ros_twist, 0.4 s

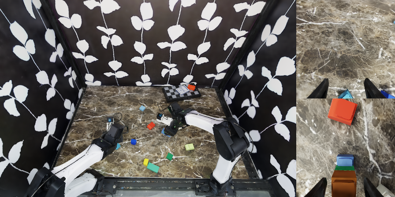R 314 -86 53, 14 29 -95, 87 -49 -2, 59. L 265 246 98, 68 15 -72, 20 -98 -1, 58. Camera -125 52 898, 64 -1 -77, 0 -100 1

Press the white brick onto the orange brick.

right_twist: {linear: {x: -0.018, y: -0.104, z: 0.090}, angular: {x: 0.01, y: -0.04, z: -0.67}}
right_gripper: {position: 0.061}
left_twist: {linear: {x: -0.048, y: -0.152, z: -0.033}, angular: {x: -0.06, y: -0.07, z: -0.57}}
left_gripper: {position: 0.058}
